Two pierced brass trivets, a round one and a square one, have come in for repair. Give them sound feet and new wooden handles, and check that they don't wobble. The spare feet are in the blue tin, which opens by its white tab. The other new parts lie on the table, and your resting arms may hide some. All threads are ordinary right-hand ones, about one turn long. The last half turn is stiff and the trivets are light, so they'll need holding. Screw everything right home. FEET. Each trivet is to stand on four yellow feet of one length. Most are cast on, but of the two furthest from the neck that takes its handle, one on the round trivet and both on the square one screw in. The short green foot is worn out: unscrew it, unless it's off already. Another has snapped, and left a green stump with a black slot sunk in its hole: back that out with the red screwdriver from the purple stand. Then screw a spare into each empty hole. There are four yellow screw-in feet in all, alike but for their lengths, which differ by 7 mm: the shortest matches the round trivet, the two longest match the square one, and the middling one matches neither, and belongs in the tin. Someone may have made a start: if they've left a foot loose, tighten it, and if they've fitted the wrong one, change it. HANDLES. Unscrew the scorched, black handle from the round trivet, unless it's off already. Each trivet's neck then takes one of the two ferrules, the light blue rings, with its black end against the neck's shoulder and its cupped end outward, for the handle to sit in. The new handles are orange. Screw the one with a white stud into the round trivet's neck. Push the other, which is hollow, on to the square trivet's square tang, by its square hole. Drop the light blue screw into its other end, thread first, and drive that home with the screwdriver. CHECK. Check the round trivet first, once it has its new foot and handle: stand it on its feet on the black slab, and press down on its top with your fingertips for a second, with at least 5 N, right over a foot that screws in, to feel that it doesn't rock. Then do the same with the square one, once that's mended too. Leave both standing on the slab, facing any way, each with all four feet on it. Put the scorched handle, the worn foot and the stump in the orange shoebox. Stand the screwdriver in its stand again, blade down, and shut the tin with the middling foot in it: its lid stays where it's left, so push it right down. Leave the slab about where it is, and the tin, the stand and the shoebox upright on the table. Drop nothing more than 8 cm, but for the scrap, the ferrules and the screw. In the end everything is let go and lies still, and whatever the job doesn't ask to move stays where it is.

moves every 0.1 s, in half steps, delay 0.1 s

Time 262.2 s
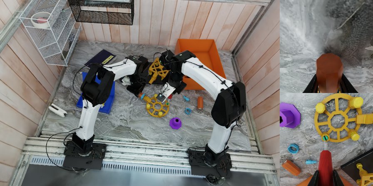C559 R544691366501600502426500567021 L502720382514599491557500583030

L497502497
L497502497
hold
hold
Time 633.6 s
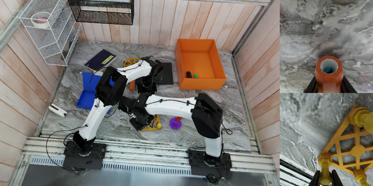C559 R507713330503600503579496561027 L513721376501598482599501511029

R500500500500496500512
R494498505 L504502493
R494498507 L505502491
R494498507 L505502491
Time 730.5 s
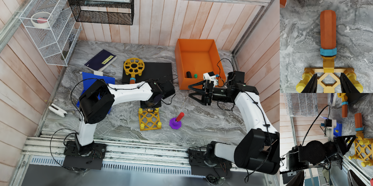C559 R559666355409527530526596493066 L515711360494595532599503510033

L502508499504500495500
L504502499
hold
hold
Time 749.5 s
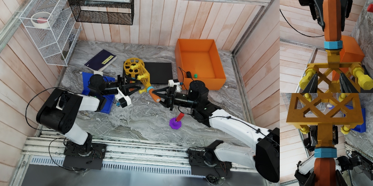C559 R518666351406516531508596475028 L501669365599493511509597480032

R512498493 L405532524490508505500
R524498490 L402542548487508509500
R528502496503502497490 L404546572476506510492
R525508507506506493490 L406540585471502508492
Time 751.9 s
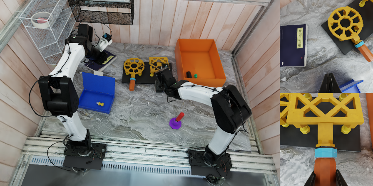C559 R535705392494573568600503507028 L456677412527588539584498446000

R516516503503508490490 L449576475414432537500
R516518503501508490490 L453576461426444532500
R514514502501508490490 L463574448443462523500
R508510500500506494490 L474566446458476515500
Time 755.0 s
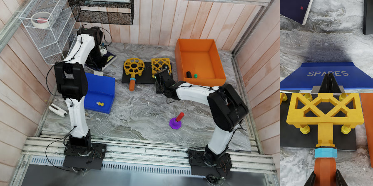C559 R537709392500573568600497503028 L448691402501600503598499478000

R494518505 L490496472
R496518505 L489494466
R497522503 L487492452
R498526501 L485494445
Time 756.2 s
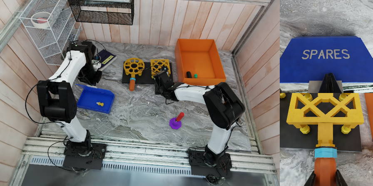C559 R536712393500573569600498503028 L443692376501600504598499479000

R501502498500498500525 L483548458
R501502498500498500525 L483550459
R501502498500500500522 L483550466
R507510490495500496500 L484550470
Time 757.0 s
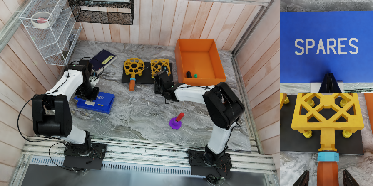C559 R536711394498571570600499503052 L439706362501600503598499478000

R504508493 L492550491
R503504497 L493546496
L494542500
L494540500
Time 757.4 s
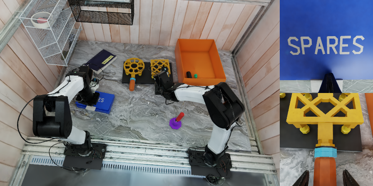C559 R536712393500573569600498503052 L439713359501600503598499478000

L493538502
L495534503
L495534503
L496536501
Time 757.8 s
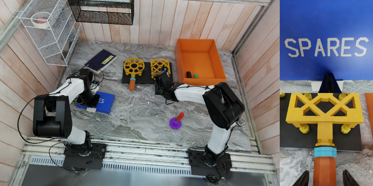C559 R537712393500573569600498503052 L439716359501600505598500478000

L495532496
L495528496
L495528496
L495528496
L495528496
L495528496
L495528496
L495528496
L495528496
L495528496
L495528496
L495528496
L495528496
L495528496
L495528496
L495528496
L495528496
R499480498 L495514496
R500462494 L495500496
R500426492 L495464496
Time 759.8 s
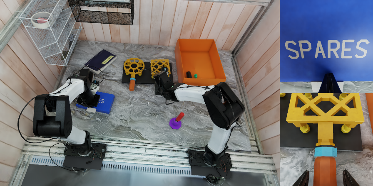C559 R537712392500573568600498503052 L439716359501600506598500478000

R500390494502498501500 L497428497
R502382515499494502500 L500408500529514488515
R509398532494490498500 L504408495554526478515
R520436558485484494500 L509422484569536470539
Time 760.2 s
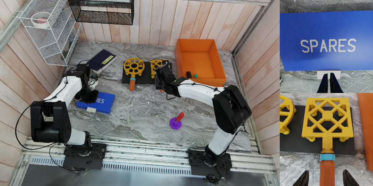C559 R534695396495571571600501505052 L438702361505598520597500476014

R534464577478480489500 L520432487574542468529
R533498601474474488487 L529448500569544470523
R530524611468470488487 L532452512564544473508
R524542609468466488478 L530462517552540480500
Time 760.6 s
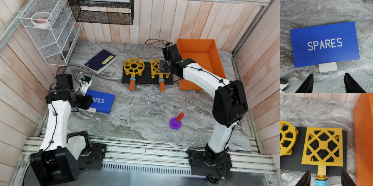C559 R540686416492574567599501510040 L438692357522583551593498463049

R521548604467464490485 L525470520540532485500
R517556582471466492478 L522482519526526489500
R512564566473468494485 L516492515519518493500
R505568524474476495482 L511498514512512495500
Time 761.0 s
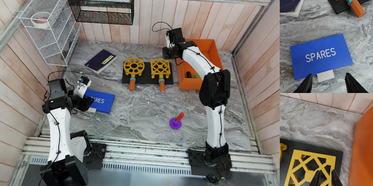C559 R545690436487579560598500522011 L441688358532574560589499454049

R498564499478482496490 L507500512509508498500
R496552478483488495500 L503502511507506498500
R494538484488492497500 L503502511507506498500
R495532488490494497500 L502502509506504500500
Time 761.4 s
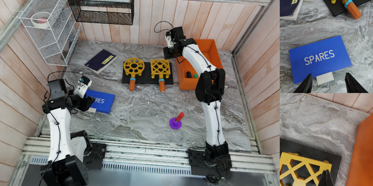C559 R546695438485582555596500526000 L442688358534572560587499451049

R495530488492494498500 L500500506
R495528488492496498500 L499500504
R497528489492496498500
R496522493494496498500
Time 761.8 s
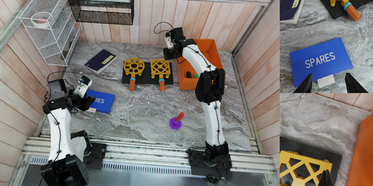C559 R546696437485583554596500527000 L442688359535571562587501450049

R496522493494496498500
R496520493494496498500
R496520493494498498500
R497516495
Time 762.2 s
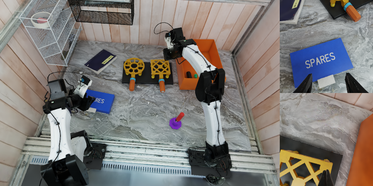C559 R546697437485583553596500528000 L442688359535571562587501450049

R497514495
R497510495
R499502496
R499496498
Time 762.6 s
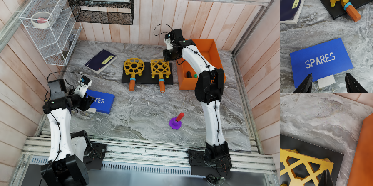C559 R546699437485585551596500528000 L442688359535571562587501450049

R498496499
R500496500
R500494500
R500496500
R500496500
R499496502
R500496500
R500496500
R499504502
R498512501
R497518503
R496520505
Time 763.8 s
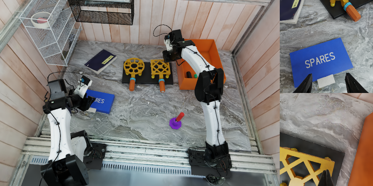C559 R546702435485586549596500528000 L442688359535571562587500450049

R495508509
R497506512506500502500
R497502512505500504500
R499506512505500504500
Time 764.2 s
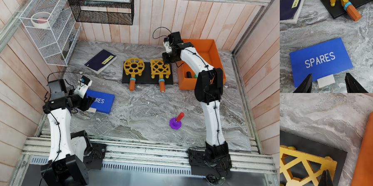C559 R545704435485586549596500529000 L442688359535571561587501450049

R499512510
R499514510
R499512510
R501508511506502502500
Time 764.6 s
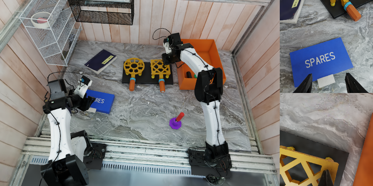C559 R545706435485585550596500529000 L442688359535571561587501450049

R502506509
R503506503
R504508501
R504508499
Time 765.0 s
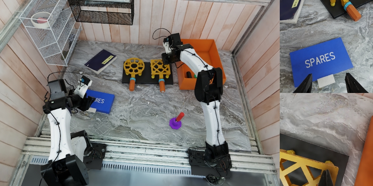C559 R545706437484584552596500529000 L442688359535571561587501450049

R504508499
R505508497
R506508495
R504508495
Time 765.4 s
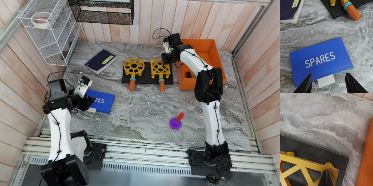C559 R545706437484583553596500529000 L442688359535571561587501450049

R504506495
R504506495
R504508495
R504506495
R508530481488500497500
R508550471481500494500
R511564462477500493500
R511562464477500493500
R514572460473500492500
R514582454469500491500
R515590450467500490500
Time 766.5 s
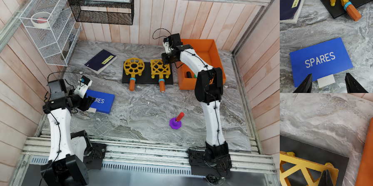C559 R545706437484583553596500529000 L442688359535571561587501450049

R516594446465500490500
R516600444464500489500
R518606441462500489500
R518610439460500488500
R519614435458500488500
R520618433458500488500
R520618433458500488500
R519618435458500488500
R519618435458500488500
R520618433458500488500
R520618433458500488500
R520616433458500488500
R520618433458500488500
R520618433458500488500
R520618433458500488500
R519616435458500488500
R520618433458500488500
R520616433458500488500
R519618435458500488500
R519618435458500488500
R520616433458500488500
R520618433458500488500
R520618433458500488500
R520618433458500488500
R520618433458500488500
R520618433458500488500
R520618433458500488500
R519618435456500487500
R519616435456500487500
R519616435458500488500
R520618433458500488500
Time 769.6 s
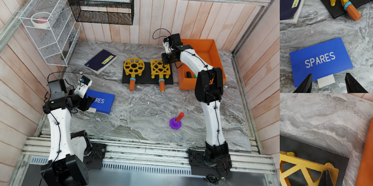C559 R545706437484583553596500529000 L442688359535571561587501450049

R519618435458500488500
R519618435458500488500
R500500500500500500500
hold
R501504498
R502508494
R502492494
R502476494
R502440494496500499514
R501404496500500500507
R500384492504502501520
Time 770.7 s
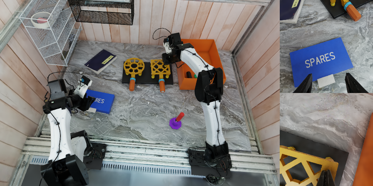C559 R545702435485586548596500529010 L442688359535571561587501450049

R504388478506504502515
R512402445500506500530
R516390423500506500521
R518364405506508500527
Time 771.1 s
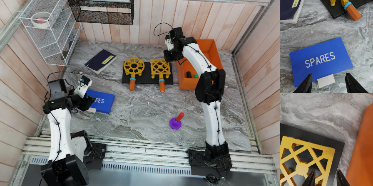C559 R548696426488590541596501527043 L442688359535571561587501450049

R517350401512508501517
R518358397512510501509
R519374399510510501500
R519396414508510500500
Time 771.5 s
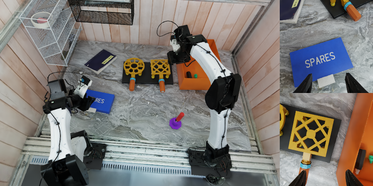C559 R551678408490591540597501523060 L442688359535571561587501450049

R518412424506510500500
R513430450508508500500
R508442467508506500500
R504452487512504501500
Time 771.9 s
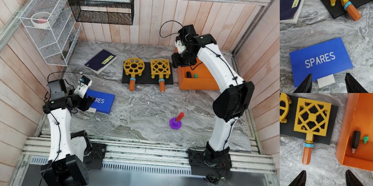C559 R554672397492593537598500520060 L442688359535571561587501450049

R500456500514502502500
R498454506516502503500
R497452510518500503500
R497450512520500504500
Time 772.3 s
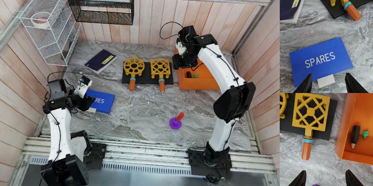C559 R554672395494594534598500519060 L442688359535571561587501450049

R496450513520500504500
R496454513520500504500
R494464515515500505500
R495478515512500503500
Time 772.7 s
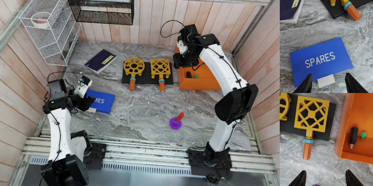C559 R554668395493592540598500519060 L442688359535571561587501450049

R496488513506500502500
R498496508
R498498506
R499506502
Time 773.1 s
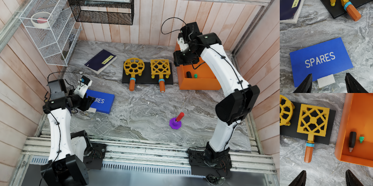C559 R554665397492590543598500519060 L442688359535571561587501450049

R500508500
R500508500
R500508500
R500508500
R500508500
R500508500
R500508500
R500508500
R513506498
R526506495
R558506488
R585506479
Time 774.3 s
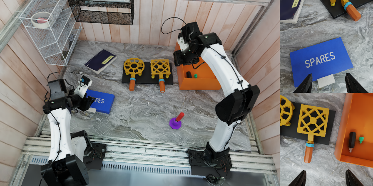C559 R556667397493591541598500519060 L442688359535571561587501450049

R595494474
R585474475507496504500
R552470480509492505500
R532478484507490504500
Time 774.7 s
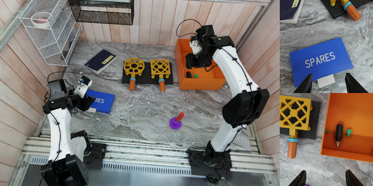C559 R572668394495591541599499515060 L442688359535571561587501450049

R512488489505490504500
R503492490503492503500
R497488491505494504500
R498486491505496504500
